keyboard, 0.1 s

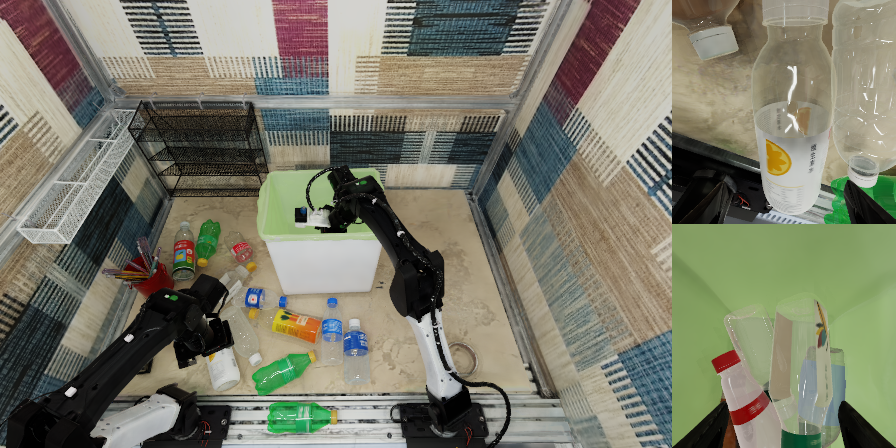R -46 755 533, -54 84 1, -6 -5 100, 76. L -303 819 241, -1 100 -4, 90 3 44, 76. Camera 914, 0 79 61, 100 0 0

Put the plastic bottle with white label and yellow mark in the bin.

R> a9 r19 w1 i3 q4 j4 L> f14
